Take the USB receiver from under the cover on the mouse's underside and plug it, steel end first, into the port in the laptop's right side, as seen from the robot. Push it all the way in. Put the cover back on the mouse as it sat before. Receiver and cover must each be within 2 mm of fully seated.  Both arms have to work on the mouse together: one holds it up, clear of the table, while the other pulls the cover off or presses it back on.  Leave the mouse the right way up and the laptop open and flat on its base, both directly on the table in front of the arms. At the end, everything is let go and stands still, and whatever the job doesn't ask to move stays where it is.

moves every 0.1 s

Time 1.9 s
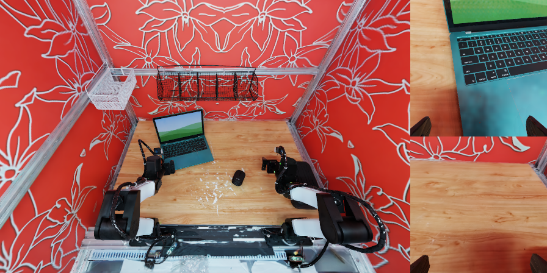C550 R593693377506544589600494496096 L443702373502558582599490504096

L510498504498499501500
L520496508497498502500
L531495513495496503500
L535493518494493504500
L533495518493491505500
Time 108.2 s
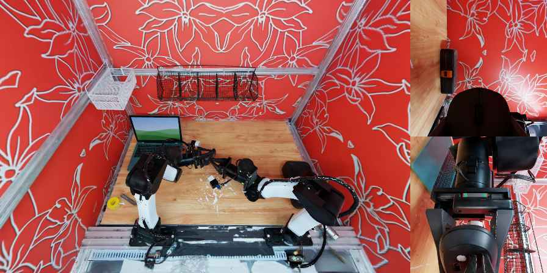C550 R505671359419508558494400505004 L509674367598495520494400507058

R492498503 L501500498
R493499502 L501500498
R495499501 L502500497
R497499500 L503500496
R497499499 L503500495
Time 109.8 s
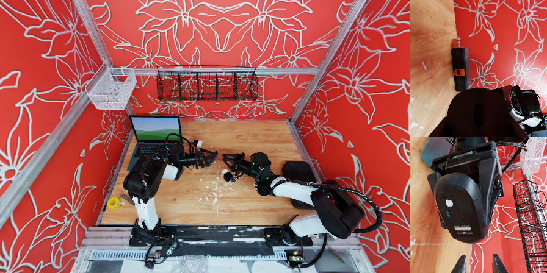C550 R522671365421518558500405530023 L512676365599505515507401491058

R523531529455495505500 L513518491529507526490
R524534526453495505500 L512526491528507528490
R524535524452495506500 L509531490527506529490
R525534522452495506500 L508530490528506530490
R526534520451495507500 L506528490529506530490
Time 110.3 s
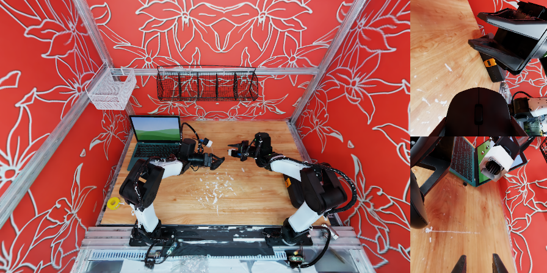C550 R531679384419538544506430571023 L520684361595531509532416455058

R526533519451495507500 L506524491530506530490
R526532517450496508500 L505522493531506530490
R526531515450496508500 L504520495531505529490
R527530512449497508500 L503519497532505529490
R524525504455497508500 L503517499532505529490
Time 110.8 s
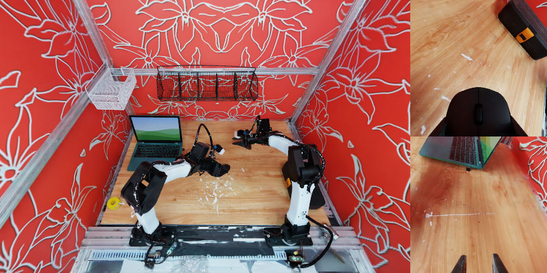C550 R540689402416549523510472595023 L526693356581556514547452426058

R520520496461497507500 L503514501532505528490
R512513483471497506500 L502514503531504526490
R507506479479497506500 L500517505529503524490
R505502478486498505500 L496525507521501518490
R504499484490499505500 L493534509514499513490
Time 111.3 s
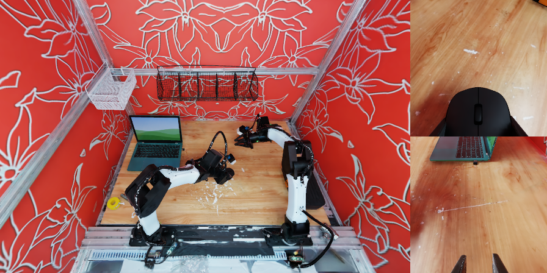C550 R543693403414551510509495600023 L530699353567569528545491411058

R505499488493499504500 L491538510508497509490
R505499489493499504500 L490537507504497506490
R505499491494499504500 L492521506503497503490
R504500495496500503500 L495508506503497501490
R501500497 L496502506502497500490
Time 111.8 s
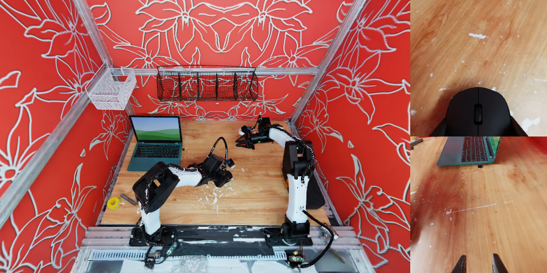C550 R545692400412548507508501600023 L529708355563571531546498411058

L495503504501497501490
R499502499 L494505503
R499503499 L494505503
R499503499 L494505502
R499503499 L495505500
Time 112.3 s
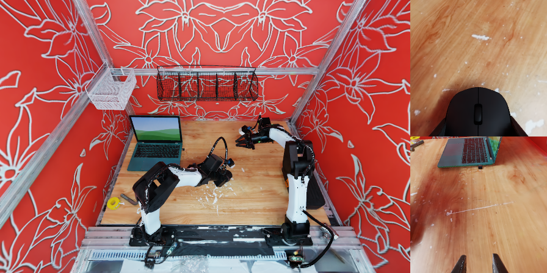C550 R545692400412547506508501600023 L528709355563571532547499412058

R500503499 L497504500
R500503499 L499502500
R500503499
R500502499
hold
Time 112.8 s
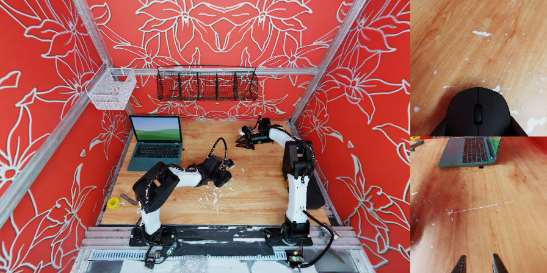C550 R545692400412547506508502600023 L528709355562571533547499412058

hold
L500502500
L500504500
L500506500
L500508500
L500509499
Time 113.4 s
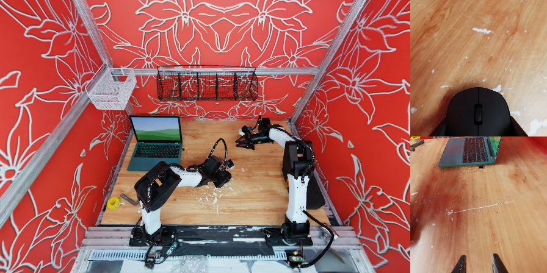C550 R545692400412547506508502600023 L528711355562572532547499412058

L500508499
L500507500
L500507500
L500507500
L500507500
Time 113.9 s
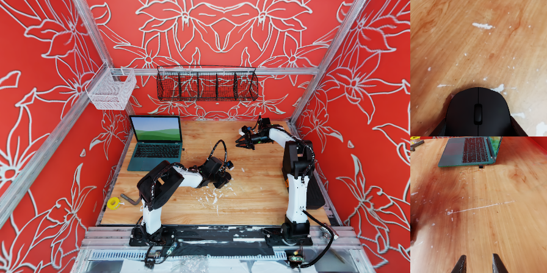C550 R545692400412547506508502600023 L528714355562571533548499412058

L500506499
L498507498
L497507497
L497507496
L497507496
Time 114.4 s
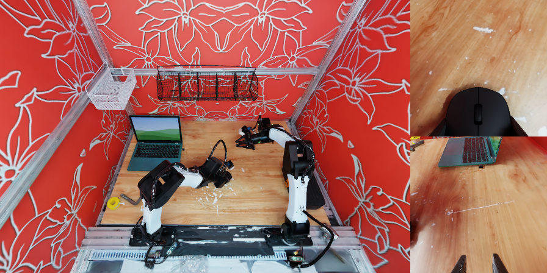C550 R545692400412547506508502600023 L529714356563570534548500412058

L497507496
L496507497
L496507496
L500500500500500500490
hold
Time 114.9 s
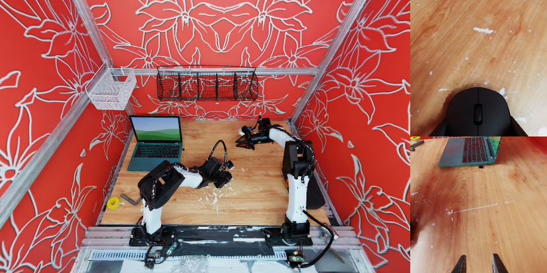C550 R545692400412547506508502600023 L529714356563569534548500412058

hold
hold
L500500500500500500540
L500500500500500500540
L500500500500500500533
L500498500
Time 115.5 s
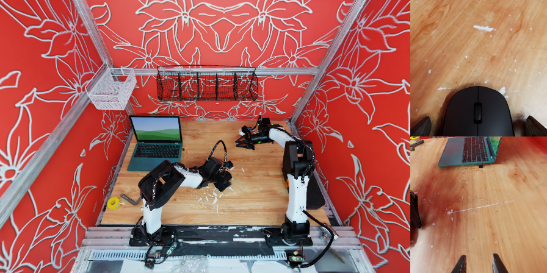C550 R545692400412548506508502600023 L528714356563570534548499412096

L500497500
L500498500
L500498500
L500498500
L500498500
L500498500
L500498500
L500498500
L500498501
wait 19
L498494499
L495488497
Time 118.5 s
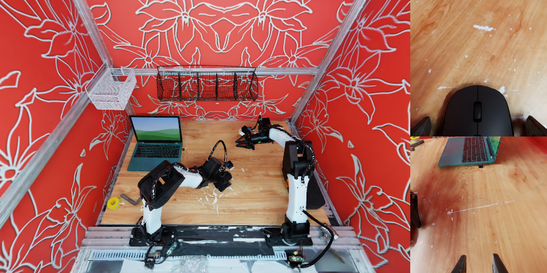C550 R545692400412548506508502600023 L528713356563570534548499412096

L489478494
L484473491
L477464489
L474459487
L462467493497496502500
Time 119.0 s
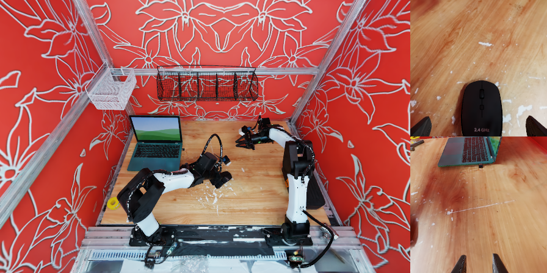C550 R545692400412548506508502600023 L522696354565566538549501413096

L452479500495493502500
L441497511494488502500
L434509515493486501500
L434513517494486500500
L436508519495486498500
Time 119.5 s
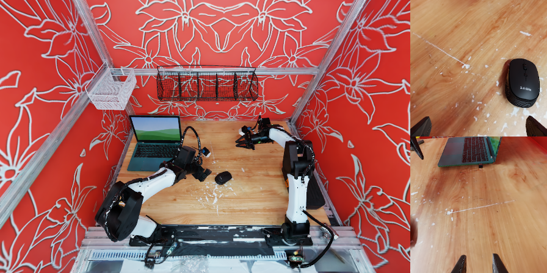C550 R545692400412548506508502600023 L496692362556567548567498426096

L440503521497487497500
L441501521498487497500
L441502520498487496500
L441503520497487496500
L442503520497488496500
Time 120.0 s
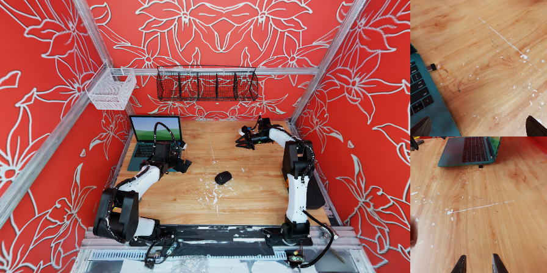C550 R545692400412548506508502600023 L468691372544566561583495445096

L443502522497488496500
L443501525498488496500
L443500529499487495500
L443502530499485495500
L442505531499484495500
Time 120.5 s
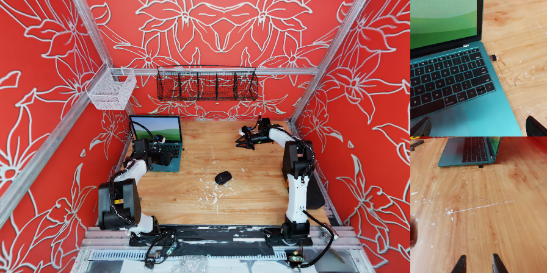C550 R545692400412548506508502600023 L442692381531567568594490467096

L442507532499482495500
L439507535500480494500
L438506536501478494500
L435506537501477495500
L433507537501476495500
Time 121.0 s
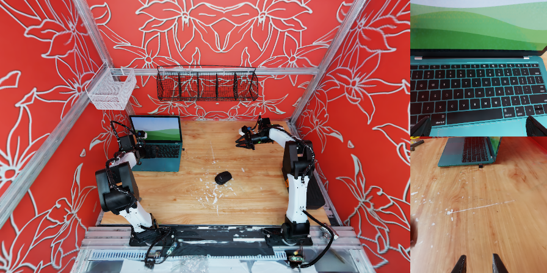C550 R545692400412548506508502600023 L418695392516567572598484493096

L432508537501475496500
L442513532501479496500
L452518527500484497500
L466523521500490498500
L474526518501494499500
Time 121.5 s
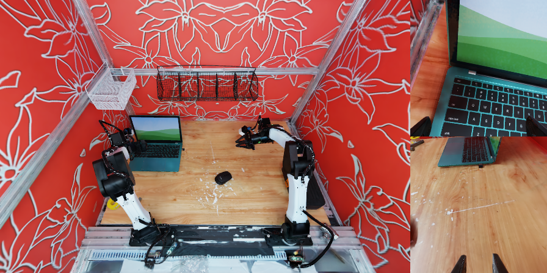C550 R545692400412548506508502600023 L400701401503567574597481513096

L481524514501496499500
L484520513502497500500
L488511512502498500500
L491504511503498500500
L493502510
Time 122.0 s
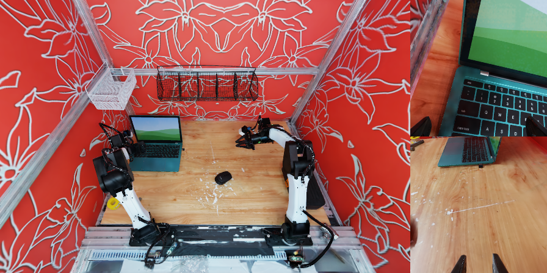C550 R545692400412548506508502600023 L397706403502568574597481515096

L494503509
L494504508
L494504507
L495505505
L497504503
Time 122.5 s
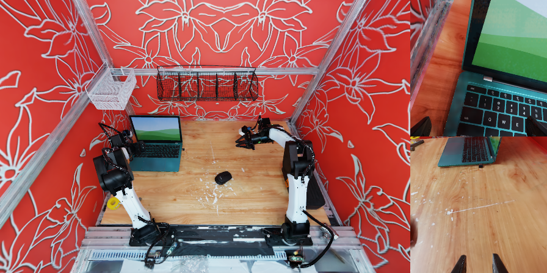C550 R545692400412548506508502600023 L395707404501567574597480516096

L499501502
hold
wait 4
L501502499
L502504499
L502507499
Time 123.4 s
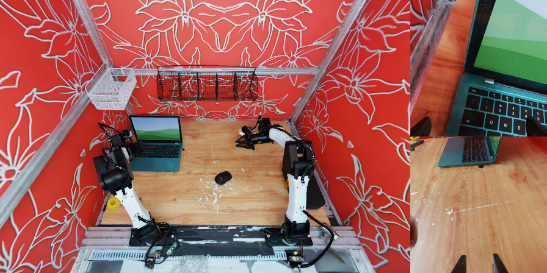C550 R545692400412548506508502600023 L395706405501566575597480516096

L503511499
L504515498
L506517497
L510517495
L514517494
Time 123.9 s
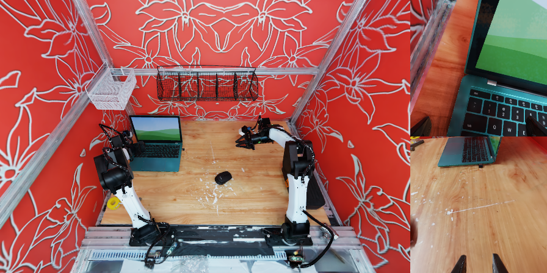C550 R545692400412548506508502600023 L394709405500565576597480517096

L517515494
L520512495
L524509496
L526507496
L530504495
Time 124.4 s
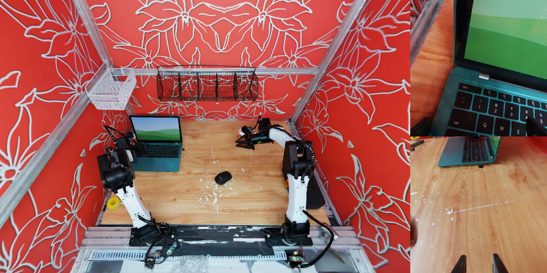C550 R545692400412548506508502600023 L398712405498565576597482518096

L541503494
L552503492497503497500
L561503492497505495500
L565504492497506494500
L566506491496506493500
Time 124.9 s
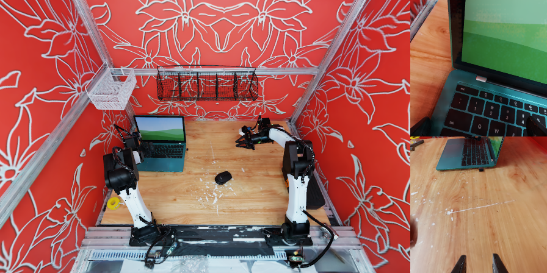C550 R545692400412548506508502600023 L408710406493564577597486520097

L567508490496506493500
L554509488495504494500
L537510487495502495500
L530510486495501496500
L528510485495501496500
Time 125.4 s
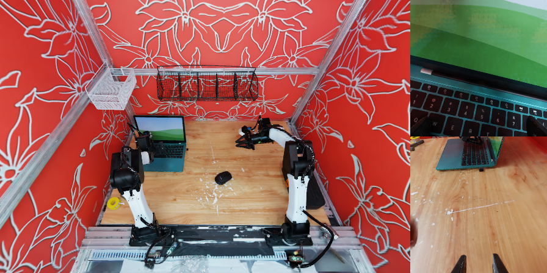C550 R545692400412548506508502600024 L422710407497563578597483517097

L530511485495501497500
L529511485494501497500
L525511485494501497500
L523511485494502497500
L522511484494502497500
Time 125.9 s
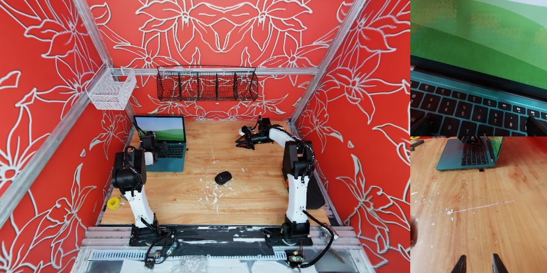C550 R545692400412548506508502600024 L428710407497563578597483518097

L523511484494502497500
L523511484494503497500
L520511484494503497500
L517511484494503497500
L516511484494503497500
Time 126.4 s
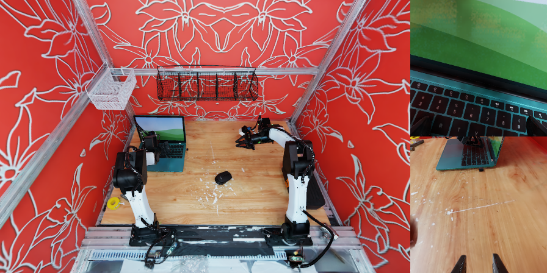C550 R545692400412548506508502600024 L430710407497562578597483518097

L516511484494503497500
L516511484494503497500
L516511484494503497500
L513511486494503498500
L508511489494502498500
L504511491495501499500
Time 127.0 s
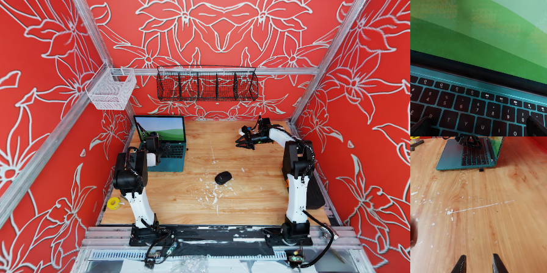C550 R545692400412548506508502600024 L433710405499563578597482516097

L503511492495501499500
L503510493495501499500
L502509494496500499500
L502509494496500499500
L501505494496500499500
L501502494496500499500
L499495494496500499500
L496488496497500500500
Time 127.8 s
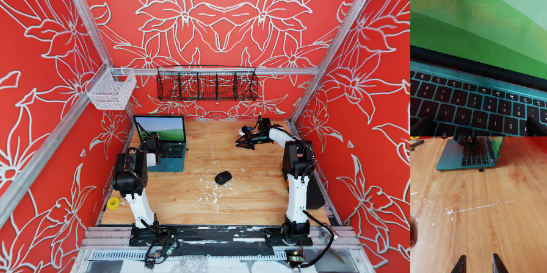C550 R545692400412548506508502600024 L434710403501565576597481515097

L483484498499502500500
L470481502501504501500
L456483505504506501500
L443483507506507503500
L441484509507505505500
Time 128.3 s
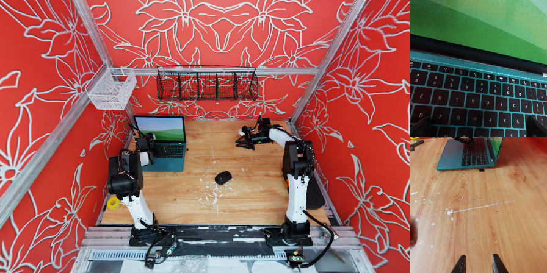C550 R545692400412548506508502600024 L428709399514569571596473508096

L437485511508505507500
L443484515510509507500
L447484516511509508500
L449487516511509508500
L455489516511508509500
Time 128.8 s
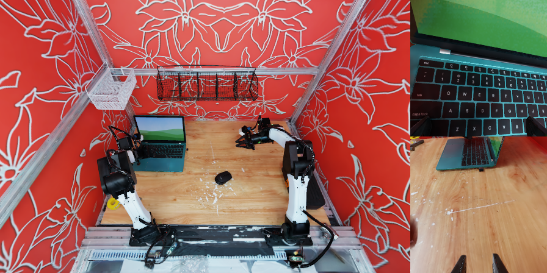C550 R545692400412548506508502600024 L413708397522568570595470500096

L459490517511507509500
L464495516510504510500
L469499516509502510500
L472500516508500511500
L473503516508498511500
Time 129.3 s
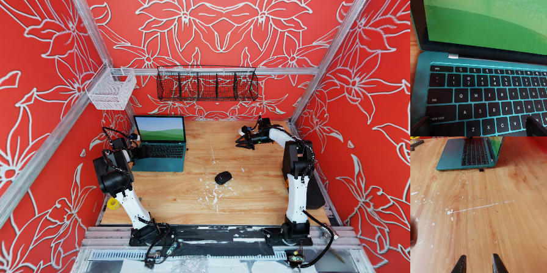C550 R545692400412548506508502600024 L409708398528565571594468492096

L473506516507498511500
L473506516507497511500
L474509516506497511500
L475512515506497511500
L475513515506496511500
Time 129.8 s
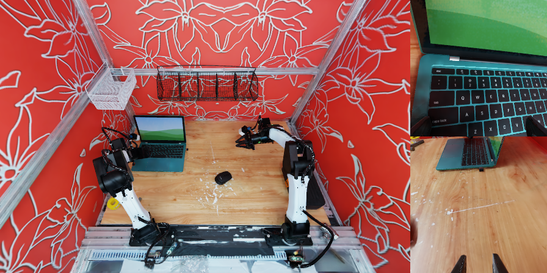C550 R545692400412548506508502600024 L409708398528563572594469491096

L475514513505496511500
L500500500500500500500
L500500500
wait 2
L498498501
L498497501
L499494501
L499491501
L497489502501499501500
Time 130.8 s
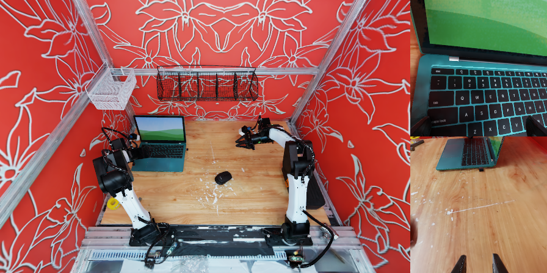C550 R545692400412548506508502600024 L409708398529563572594468491096

L495487504502499503500
L490488508503497506500
L486489511504496508500
L482490514506494511500
L479491516506493512500
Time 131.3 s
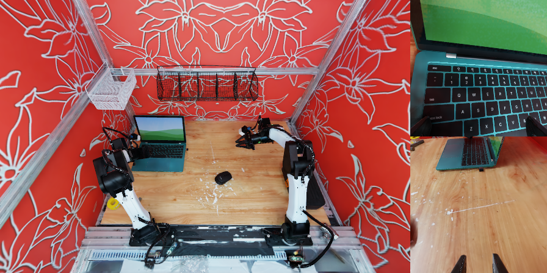C550 R545692400412548506508502600024 L410708397528565571594468492096

L478492516506493512500
L475493516507494513500
L473494517507494513500
L472494517508494513500
L471495517508494513500
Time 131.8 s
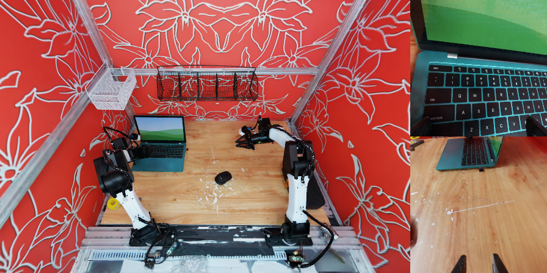C550 R545692400412548506508502600024 L410708398526566571595469493096

L470496517508494513500
L471496516508494512500
L472496516508495511500
L473496515507495511500
L474495515507495511500
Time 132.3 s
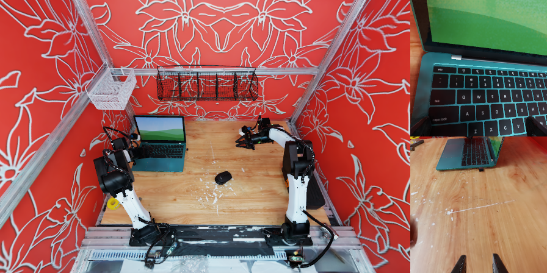C550 R545692400412548506508502600024 L409708398525566571595471494096

L474495515507495511500
L474495515507495511500
L477495515507496510500
L478495514507496509500
L479495514507496509500
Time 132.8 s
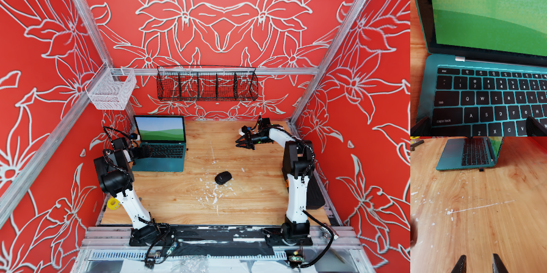C550 R545692400412548506508502600024 L408709399522566572596473495096

L480495514506497509500
L482494512506497507500
L500500500500500500500
L500500500
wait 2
L499497500
L499494500
L499493500
L499490500
L499487501
L499486501
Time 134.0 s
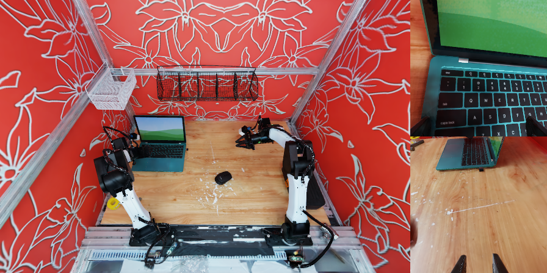C550 R545692400412548506508502600024 L407709399521566572596474496096

L499483501
L499480501
L499479502
L499476502
L499475503503500502500
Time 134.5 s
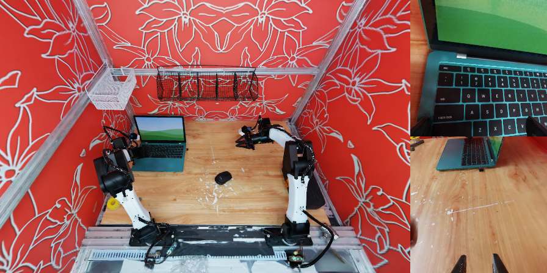C550 R545692400412548506508502600024 L408708398523568570596472496096

L498474505504500502500
L497474507505500503500
L496474508506500503500
L496474509506500503500
L496474509506500503500
